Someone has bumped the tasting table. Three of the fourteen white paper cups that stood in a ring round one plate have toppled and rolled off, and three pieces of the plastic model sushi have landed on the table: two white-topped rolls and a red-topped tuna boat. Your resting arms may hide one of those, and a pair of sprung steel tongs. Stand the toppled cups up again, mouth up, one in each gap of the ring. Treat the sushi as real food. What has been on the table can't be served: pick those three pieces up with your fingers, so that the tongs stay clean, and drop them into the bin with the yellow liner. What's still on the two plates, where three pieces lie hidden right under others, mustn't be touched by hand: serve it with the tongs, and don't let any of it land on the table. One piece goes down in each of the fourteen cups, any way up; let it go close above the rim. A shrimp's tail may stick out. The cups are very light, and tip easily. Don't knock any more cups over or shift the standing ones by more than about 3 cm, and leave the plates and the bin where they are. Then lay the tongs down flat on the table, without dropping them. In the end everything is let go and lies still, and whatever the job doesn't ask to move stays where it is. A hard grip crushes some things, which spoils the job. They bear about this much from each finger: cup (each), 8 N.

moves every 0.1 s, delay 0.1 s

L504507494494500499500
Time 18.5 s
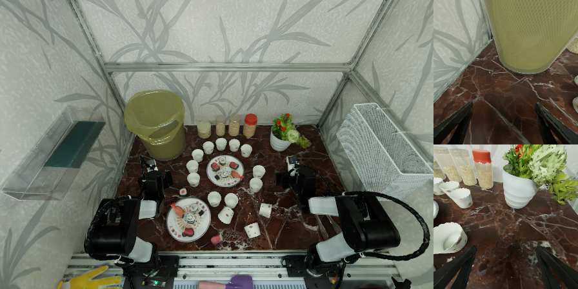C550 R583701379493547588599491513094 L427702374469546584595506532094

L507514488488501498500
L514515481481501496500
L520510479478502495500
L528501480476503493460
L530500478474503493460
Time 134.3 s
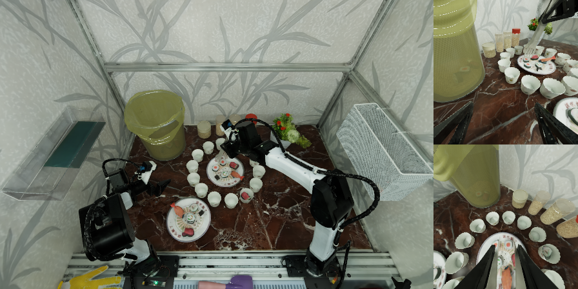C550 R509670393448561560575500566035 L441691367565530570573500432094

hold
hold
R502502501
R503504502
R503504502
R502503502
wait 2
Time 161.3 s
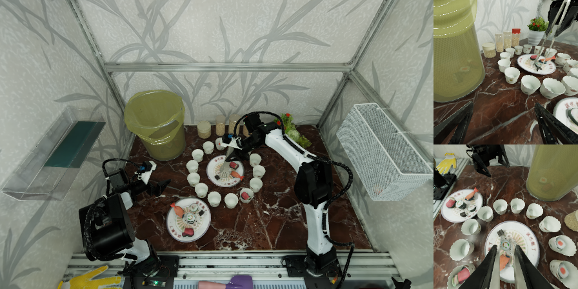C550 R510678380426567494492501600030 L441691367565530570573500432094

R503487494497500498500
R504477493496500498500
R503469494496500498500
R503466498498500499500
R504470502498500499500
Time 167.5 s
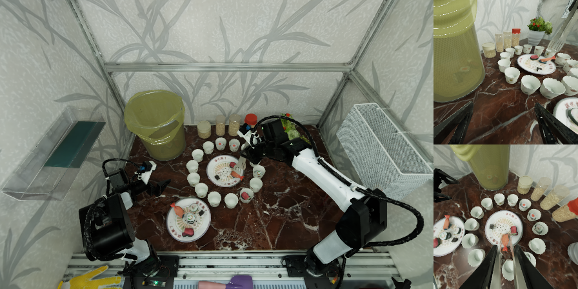C550 R523661375449570549570502571032 L441691367565530570573500432094

R461501511502538500500
R462501514503534500500
R466502513503530500500
R476507512503523500500
R482510512503518500500
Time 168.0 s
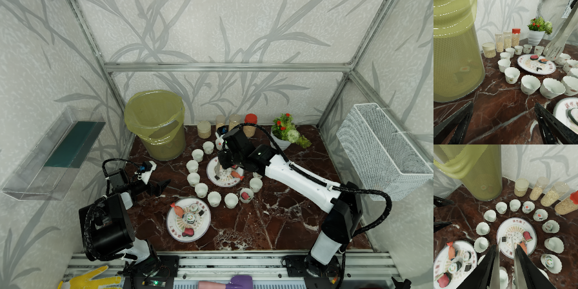C550 R503661372463570561587502550033 L441691367565530570573500432094

R490517513504513500500
R493520514505509501500
R498524512504507500500
R501530510502506498500
R501522509503506498500
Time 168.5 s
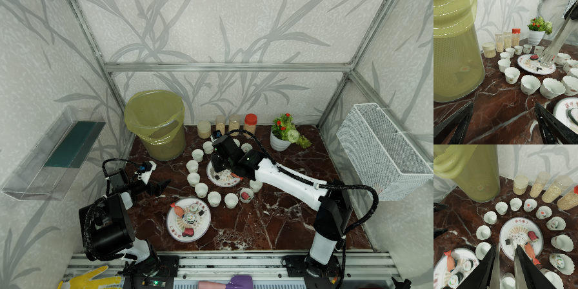C550 R501668372467571563589502545033 L441691367565530570573500432094

R500512511504505499500
R499507511504505499500
R499505511504505499500
R500506511504505499500
R500506511504505499500
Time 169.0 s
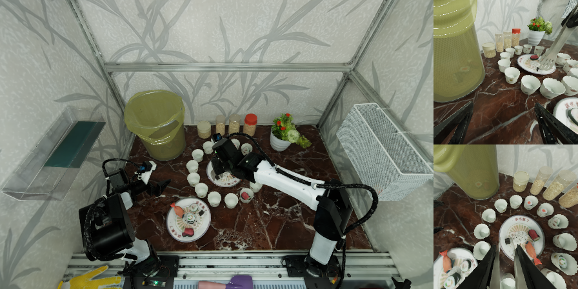C550 R501670372467570563589502545033 L441691367565530570573500432094

R500506509503505498500
R501507506501504498500
R501504503
hold
R500496500
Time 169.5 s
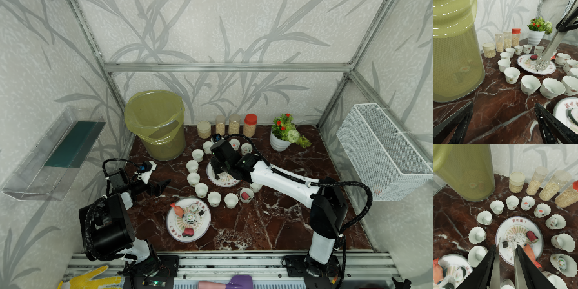C550 R501672375471569566591499541033 L441691367565530570573500432094

R499496500
R499496499
R499496499
R499496500
R499496500
R500497500
hold
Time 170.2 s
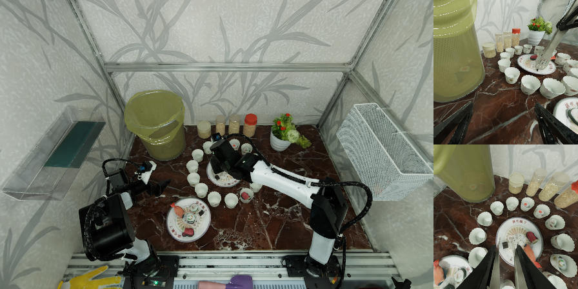C550 R501671375471569567591500540033 L441691367565530570573500432094

hold
R501501499
R499503499
R498504500500499500500
R498507500
R497509500
R498512500
R499516499
R499516499
R499512499
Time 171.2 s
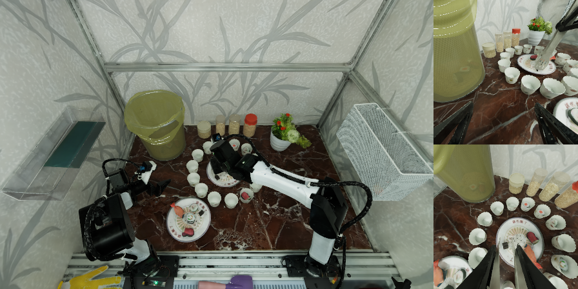C550 R501674375471569566591499540033 L441691367565530570573500432094

R499507501
R501508503
R504511503
R506512503
R505511501
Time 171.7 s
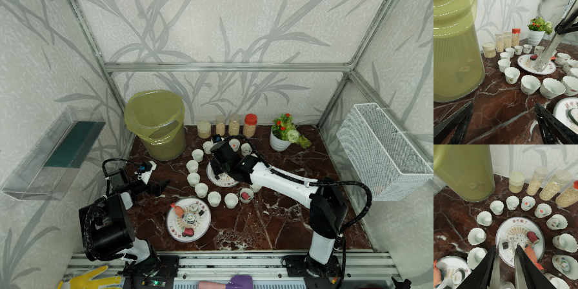C550 R501675375471569566591500540033 L441691367565530570573500432094

R503506502
R502502502
R503502502
R503502502500499500495
R503503502500499500495
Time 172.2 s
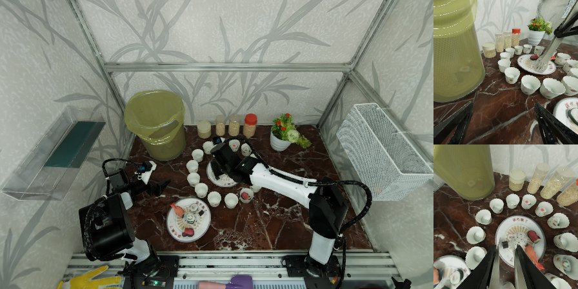C550 R501676375471569566591500541032 L441691367565530570573500432094

R503502502500499500494
R502501501501499500494
R500498500501499500494
R500497499501499500495
R500498499500500500495
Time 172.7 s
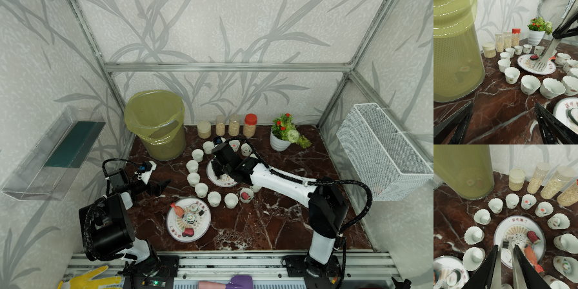C550 R502677375470569566591499542026 L441691367565530570573500432094

R500498499
R501498499500500500507
R501498499
R502492498
R504487496499500499500
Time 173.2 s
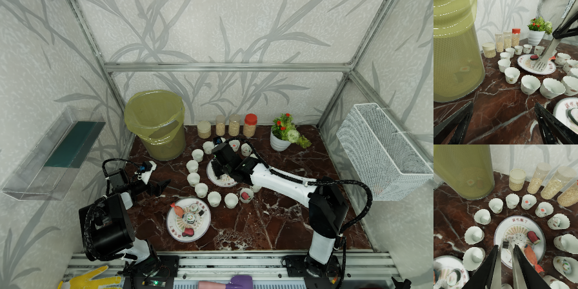C550 R502677375470569566591499542026 L441691367565530570573500432094

R505478495497500497500
R504470496497500497500
R497462501499499499500
R494465504500498500500
R485475512502493501500
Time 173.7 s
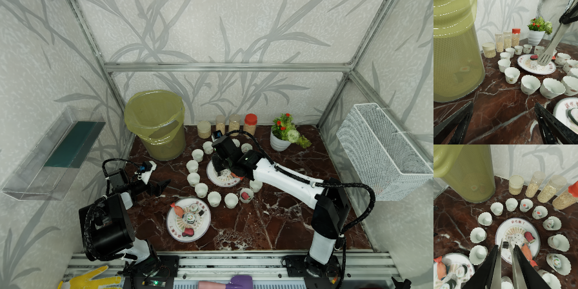C550 R502664375469568566591500542026 L441691367565530570573500432094

R476484521504489502500
R466498534505485502500
R457506543506482501500
R451508548507481502500
R449503549508480504500
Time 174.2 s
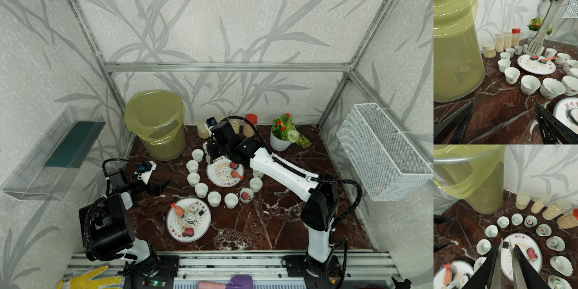C550 R491659387457563565583500556026 L441691367565530570573500432094

R455500543508483505500
R463501537507486505500
R474507527505491504500
R481513520504495503500
R488523512502497501500
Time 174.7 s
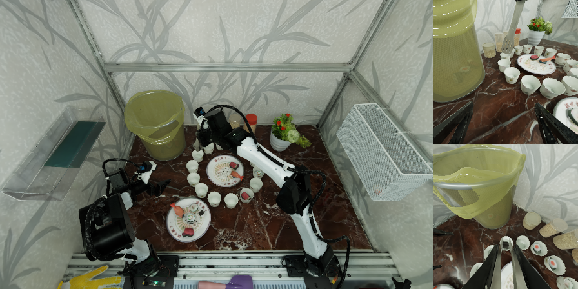C550 R480658401445555562575500566026 L441691367565530570573500432094

R492528508500498500500
R493527507
R495521506
R494511507
R495511507
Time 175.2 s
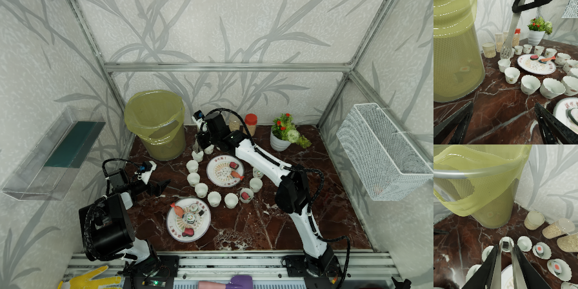C550 R480662401444555562574500567026 L441691367565530570573500432094

R495512506
R495512506
R495513505
R496512504
R498507502
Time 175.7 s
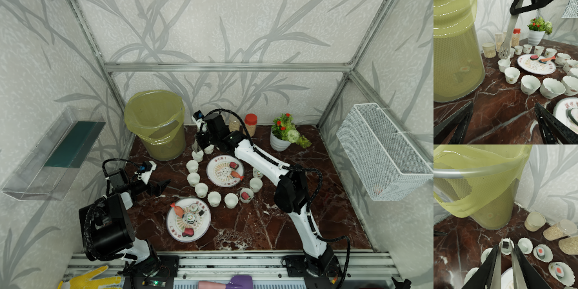C550 R479666402444556561574500568026 L441691367565530570573500432094

hold
R500494500
R500494500
R501494500
R500495499
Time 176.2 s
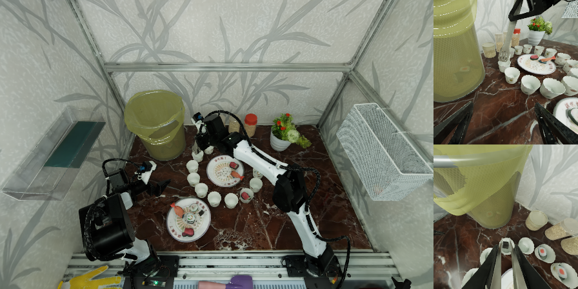C550 R478667403444556561574500568026 L441691367565530570573500432094

R500495499
R501495500
R501495500
R500495499
R500495499
R503499500
R504503501501500501500
R504503501
R504502500
R503495499
R502492498
R502493497
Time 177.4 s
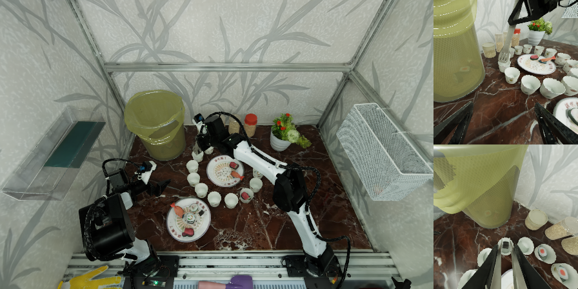C550 R479669404444556561574500567026 L441691367565530570573500432094

R502494497
R502494497
R502494498
R501496499501500501514
R500499500500500500505
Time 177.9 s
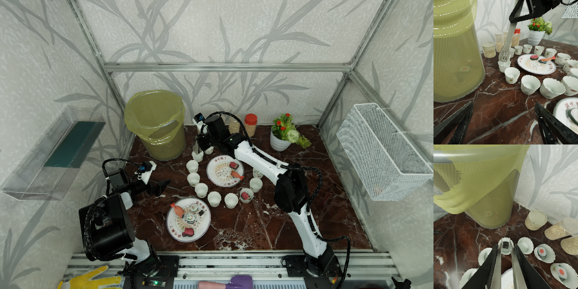C550 R479667403443555562574500568030 L441691367565530570573500432094

hold
R500503500500500499495
R500503500
R500503500
R500503500
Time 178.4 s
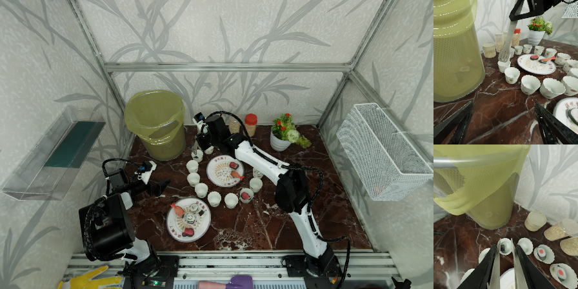C550 R479667403443554562573500568032 L441691367565530570573500432094

R500503500
R500503500
R502497499498501499500
R504492498497501498500
R509485497497500498500
R514482498497500498500
R529490493496499496505
R542491488496499496505
R556493481495498495500
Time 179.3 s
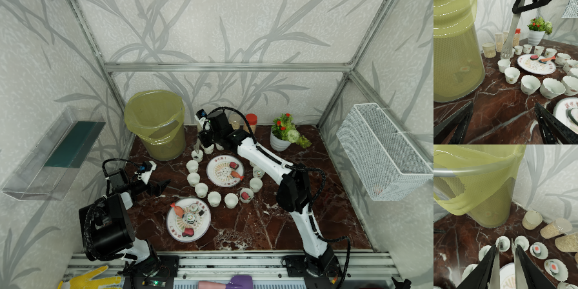C550 R486663402445558560574500568036 L441691367565530570573500432094

R563494478494497495500
R563499478493497494500
R562506478492497493500
R551512481492497494500
R542516483492498495500
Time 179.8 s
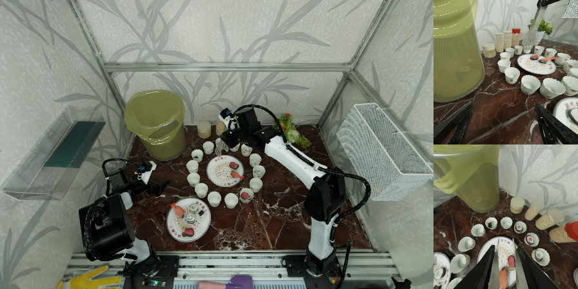C550 R513659396449564558575499567036 L441691367565530570573500432094

R525517489495498497500
R513518493498499499500
R505522493498498499500
R502524494497498500500
R500514497
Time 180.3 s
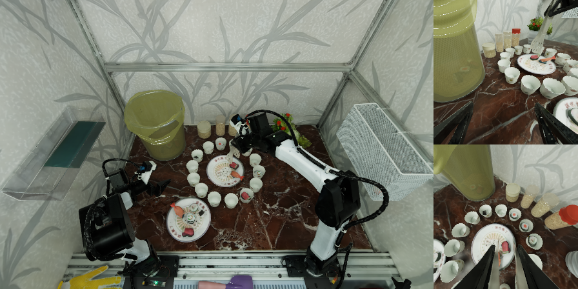C550 R521667393452569554575499567036 L441691367565530570573500432094

R499505499
R498498500
R498499499
R498500498
R499500498
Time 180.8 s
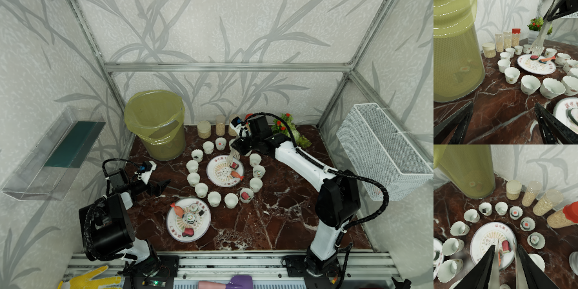C550 R521668393451568554574500567036 L441691367565530570573500432094

hold
hold
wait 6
R502503502
R503505503
R503505503
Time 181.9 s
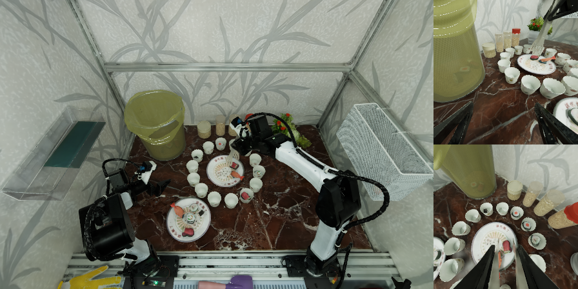C550 R521668393450568554574501567036 L441691367565530570573500432094

R501504502
R499502502
R498501502
R497504502502500500500
R497507503
R498510503
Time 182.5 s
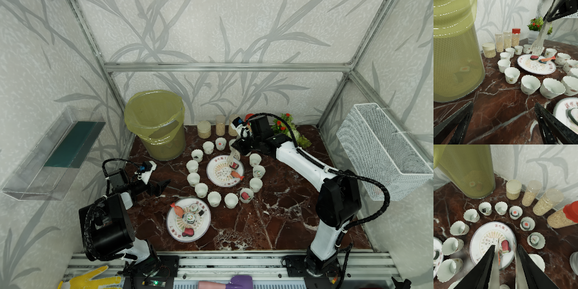C550 R522670394450568554574501567036 L441691367565530570573500432094

R498510502
R498511502
R499514500
R499511501
R499506501
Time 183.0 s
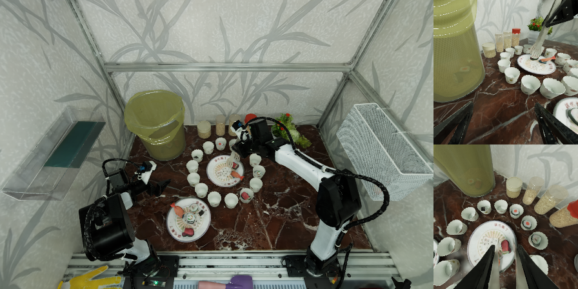C550 R522675393450568554574501567036 L441691367565530570573500432094

R496501501
R495502500
R494505497
R494507496
R495505497
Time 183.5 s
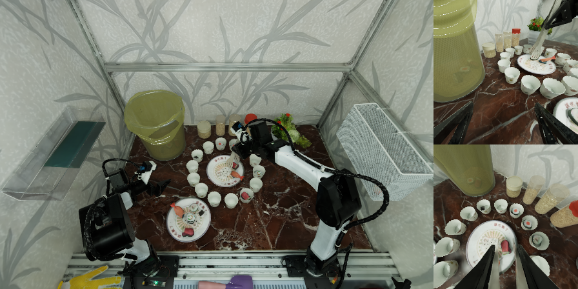C550 R522676393450568554574501567036 L441691367565530570573500432094

R495502498
R496499499
R497499500
R498500499500501499495
R498500499500501499495
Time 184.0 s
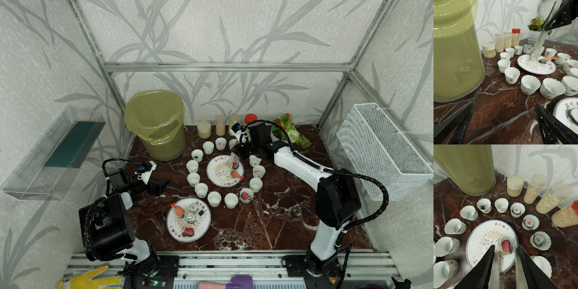C550 R521676393450568554574500567035 L441691367565530570573500432094

R498500499500501500494
R498500500499501500494
R499500500499501500494
hold
hold
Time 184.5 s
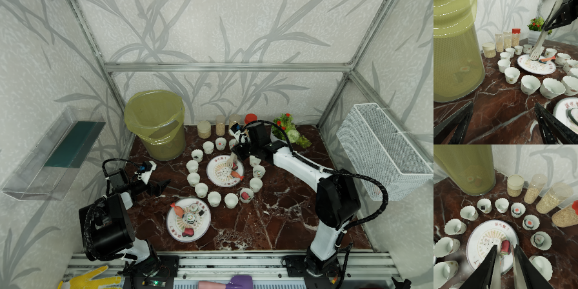C550 R520676393451568555574500567029 L441691367565530570573500432094

hold
R500500500500500500507
hold
R501494498499500499500
R502488497498500499500
R503479496497500498500
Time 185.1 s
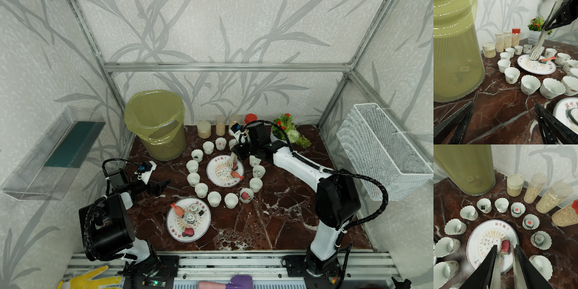C550 R521675392451569554575500567029 L441691367565530570573500432094

R504473495496500498500
R506470497497501499500
R509472499498502499500
R519480504499507499500
R527484508500511500500
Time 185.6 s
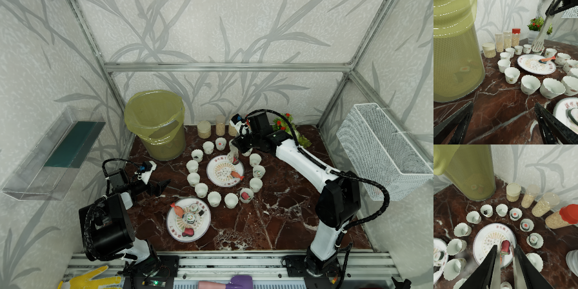C550 R521663393452568555575500566029 L441691367565530570573500432094

R541490512500517500500
R555490516501521501500
R563491517501524501500
R564495516500524500500
R552500514500520500500
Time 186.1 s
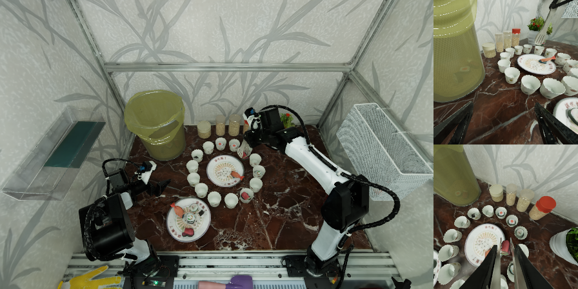C550 R538658398465568565588501547029 L441691367565530570573500432094

R542505511500516500500
R528510507500510500500
R519511506502506500500
R513512504502503500500
R510514502502502500500
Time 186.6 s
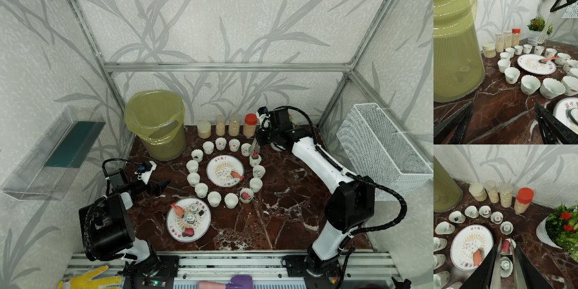C550 R547663400474570567593501536029 L441691367565530570573500432094

R509508503503502500500
R508501503503502501500
R507495504504502501500
R507493504504502501500
R507494504504502501500
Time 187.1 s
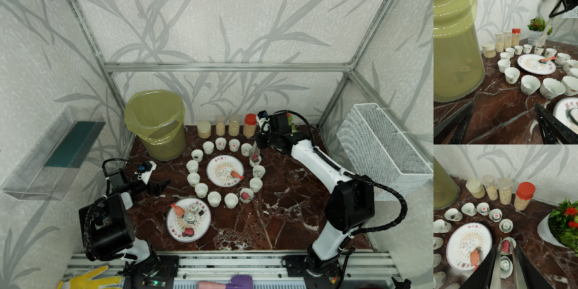C550 R548666400474570567594501535029 L441691367565530570573500432094

R507496503503502500500
R507497503
R504498502
R502500501
hold
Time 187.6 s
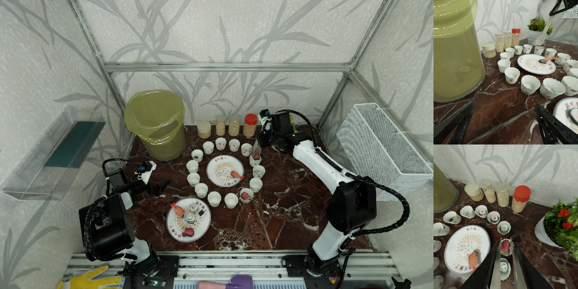C550 R549665401475568569594500534029 L441691367565530570573500432094

hold
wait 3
R500503501
R500506501
R500506501
R500505501
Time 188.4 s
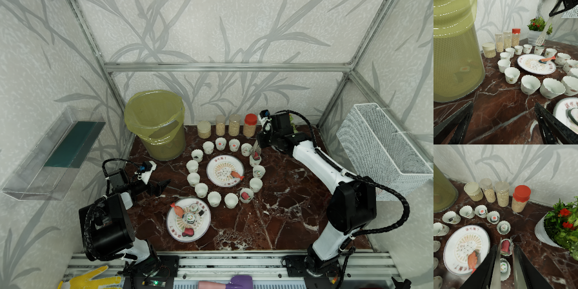C550 R550666401476568569594500533029 L441691367565530570573500432094

R500502502
R500501502
R500502501500500500514
R500502501499500500505
R500503500
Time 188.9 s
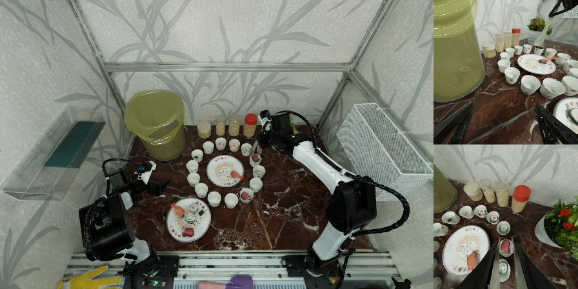C550 R550666401475568570594500533039 L441691367565530570573500432094

R500503500499499500495
R499503500
R499503499
R499503499
R499503499
R499503499
R500498497498500499500
R500493496497500499500
R497486494497498499500
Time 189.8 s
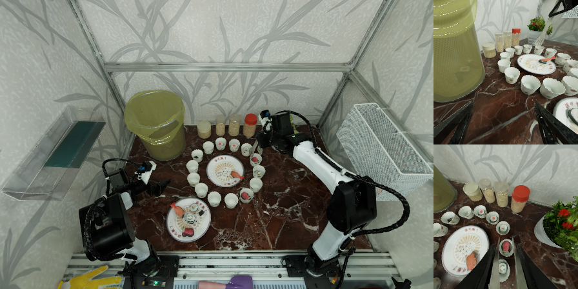C550 R550666401476569569594500533035 L441691367565530570573500432094

R494478494498497500500
R485479489502493501500
R478484483503488502500
R470491471504483503500
R462490461506479504500
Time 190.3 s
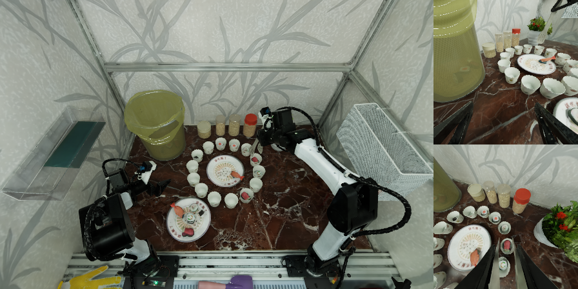C550 R548662398471568567592500539035 L441691367565530570573500432094

R455489455508476504500
R453487454509475505500
R456489458508477505500
R461491461507479505500
R469493470506484504500
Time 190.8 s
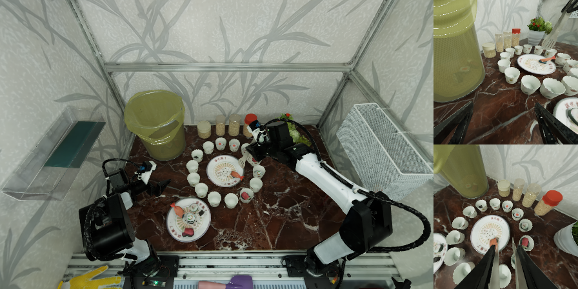C550 R533663381452564560578501562035 L441691367565530570573500432094

R475496476505487504500
R482499486505491504500
R487503492505495504500
R491508493503496503500
R492510493502497502500
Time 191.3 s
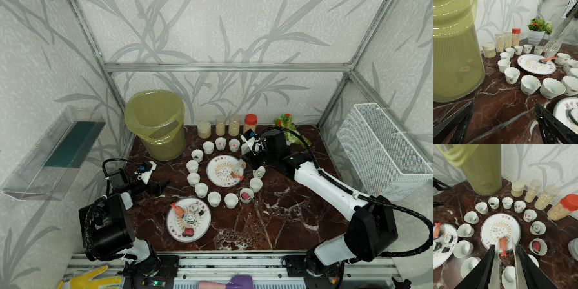C550 R529668376446562556572501569035 L441691367565530570573500432094

R493502494502497502500
R492495496503497502500
R492491497503497502500
R492491497503497502500
R493492496502498502500
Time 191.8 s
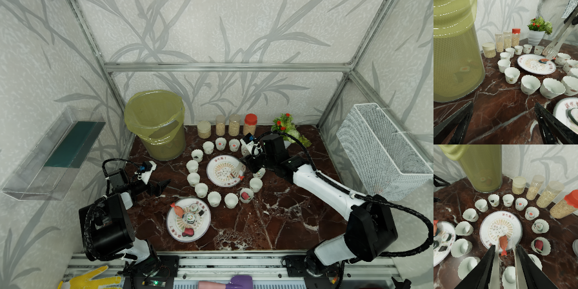C550 R529670375446562556572500569035 L441691367565530570573500432094

R493492496502498502500
R494493496502498502500
R497494498
R499496499
hold
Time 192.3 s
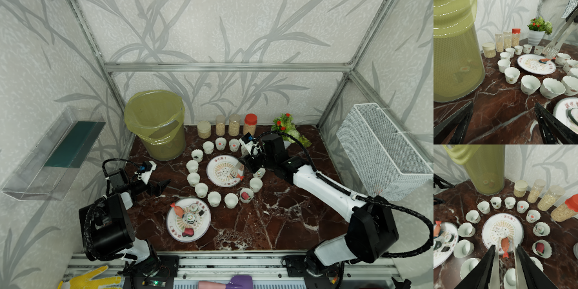C550 R527668375443560557570500571035 L441691367565530570573500432094

hold
R500502499
R500502500
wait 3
R499503501
R498506503
R497509503
R497513503500500500500
R498517503
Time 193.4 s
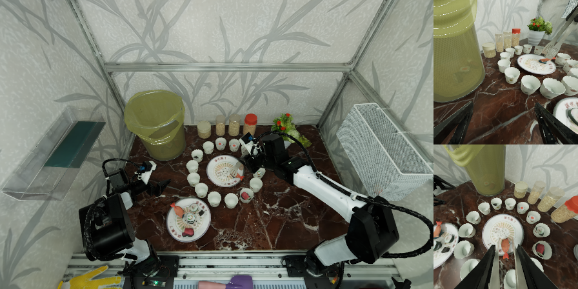C550 R527668375443559557570500571035 L441691367565530570573500432094

R499519503
R499520503
R499521503498501499500
R499517503
R499513503
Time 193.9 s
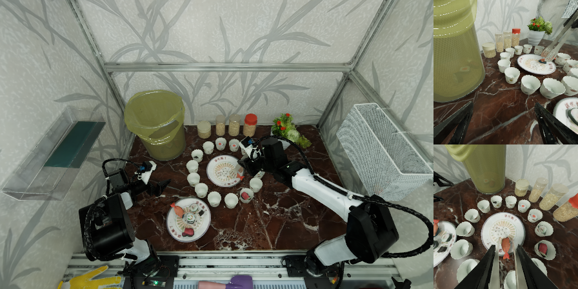C550 R527673374443559557570500571035 L441691367565530570573500432094

R498510502
R496510501
R495512499
R495512498
R498512499498502499500
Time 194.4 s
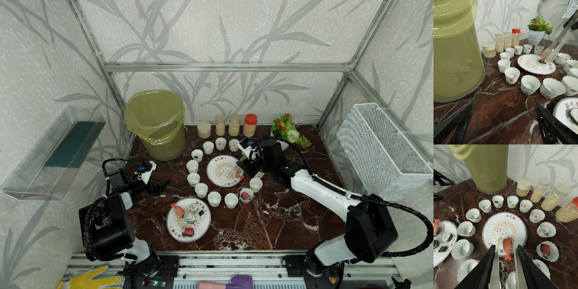C550 R525674373441559556569500573035 L441691367565530570573500432094

R501511502498503499500
R502509504498503499500
R502507504499503499500
R502507504499503499495
R502507505499503499495
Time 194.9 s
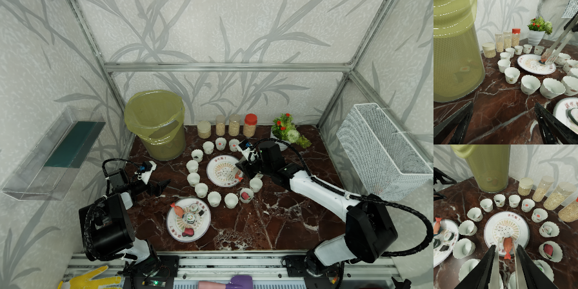C550 R524674372441559556569500573033 L441691367565530570573500432094

R502507504498502499494
R501507503498502499494
R501505502499501499494
R501502501499501499494
R501502500499500499495
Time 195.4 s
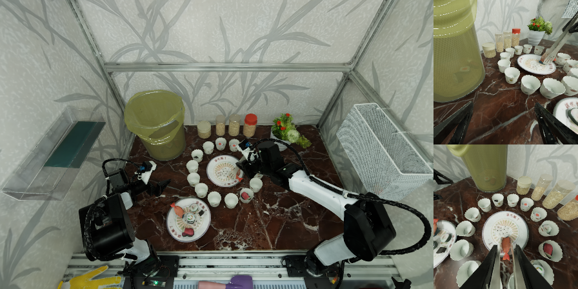C550 R525676373443560556570500571029 L441691367565530570573500432094

R501502500499500499495
R501502500499500499507
hold
R501496498
R502491497497500498500
R503482495496500497500
